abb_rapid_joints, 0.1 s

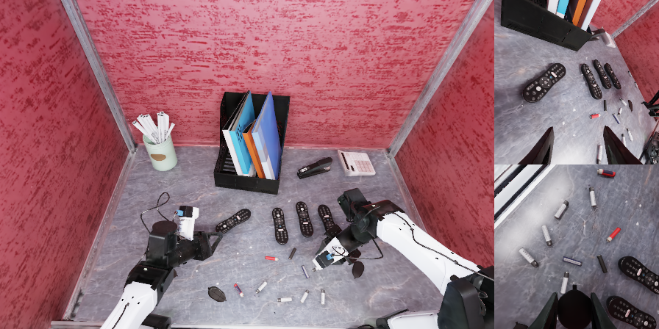R joints 18 81 57 -63 -30 -110, 202 -156 123, -11 47 -87, 80 57 21, 33. L joints -11 50 20 -3 32 -24, 256 170 145, 61 -64 -46, -33 -73 60, 53. Camera -111 81 910, 65 -1 -76, -1 -100 1
T_ROB_R: MoveAbsJ [17.8,80.6,56.6,-63.1,-29.8,-110.0], vmax, fine, tool0;
T_ROB_R: g_MoveTo 32.6;
T_ROB_L: MoveAbsJ [-10.6,49.9,20.5,-3.2,31.6,-23.9], vmax, fine, tool0;
T_ROB_L: g_MoveTo 53.4;

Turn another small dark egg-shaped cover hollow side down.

T_ROB_R: MoveAbsJ [24.9,74.2,46.4,-61.8,-10.9,-110.4], vmax, fine, tool0;
T_ROB_R: g_MoveTo 28.6;
T_ROB_L: MoveAbsJ [-7.2,47.3,26.8,-24.8,22.3,-32.4], vmax, fine, tool0;
T_ROB_L: g_MoveTo 54.3;
